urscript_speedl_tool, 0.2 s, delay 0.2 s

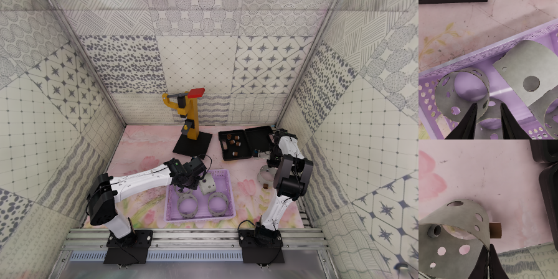R 356 813 467, 0 100 -1, 32 1 95, 2. L -87 772 347, 9 95 31, 96 0 -29, 32. Camera 895, 0 78 63, 100 -1 0

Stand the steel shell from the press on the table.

speedl(in_tool([0.001, -0.007, 0.024, 0.03, -0.01, 0.00]), a=5) # right
rq_move(255) # right
speedl(in_tool([-0.042, -0.018, 0.071, 0.05, -0.05, 0.00]), a=5) # left
rq_move(166) # left
